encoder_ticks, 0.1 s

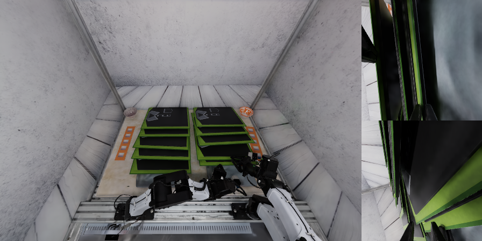R joints -15 43 13 -12 -45 63, 242 -247 102, 70 53 -48, -42 -23 -88, 22. L joints -80 128 69 24 -51 58, 219 -177 48, 86 -38 -35, -34 8 -94, 4. Camera -59 61 801, 66 0 -75, 0 -100 -1
1874,2541,2200,1915,1538,2767,22,1133,3504,2838,2322,1472,2709,4

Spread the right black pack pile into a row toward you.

1880,2579,2167,1982,1550,2777,23,1133,3504,2838,2322,1472,2709,0
